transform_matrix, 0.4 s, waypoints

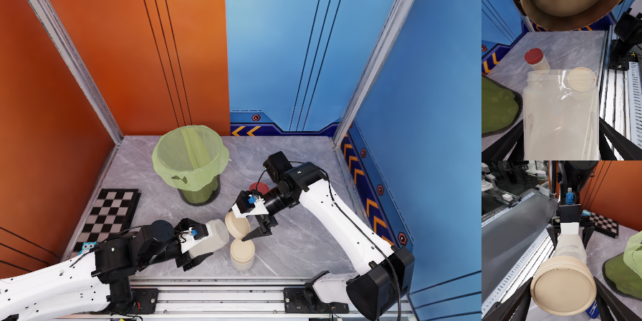R 148 -61 277, -29 79 -54, 91 41 11, 83. L 134 44 190, 40 -72 -57, -91 -36 -20, 83. Camera -117 -61 868, 64 -1 -77, 0 -100 0
right matrix: -0.307 0.907 -0.289 0.148 0.456 0.407 0.792 -0.061 0.835 0.111 -0.538 0.277; gripper: 0.083
left matrix: 0.064 -0.913 0.404 0.134 -0.598 -0.359 -0.716 0.044 0.799 -0.195 -0.569 0.190; gripper: 0.083

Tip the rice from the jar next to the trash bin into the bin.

right matrix: -0.315 0.909 -0.274 0.149 0.470 0.400 0.787 -0.059 0.824 0.119 -0.553 0.271; gripper: 0.073
left matrix: 0.046 -0.925 0.377 0.127 -0.401 -0.363 -0.841 0.019 0.915 -0.113 -0.388 0.206; gripper: 0.073
